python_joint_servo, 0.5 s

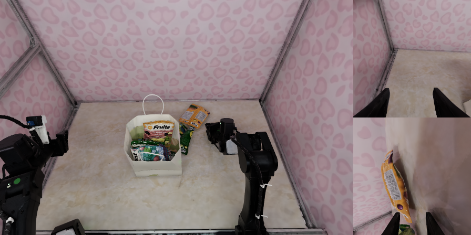R joints 3 122 59 32 -18 80, 522 -224 29, 79 36 -49, -46 -18 -87, 35. L joints 21 47 50 -24 15 6, 299 372 302, 93 8 -35, 9 -100 0, 64. Camera -116 -66 880, 64 1 -77, -1 -100 -1
right.servo_j([0.048, 2.128, 1.034, 0.557, -0.322, 1.395])
right.gripper.move(0.035)
left.servo_j([0.374, 0.821, 0.880, -0.423, 0.269, 0.104])
left.gripper.move(0.064)

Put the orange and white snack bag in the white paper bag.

right.servo_j([0.079, 2.243, 1.191, 0.554, -0.297, 1.418])
right.gripper.move(0.036)
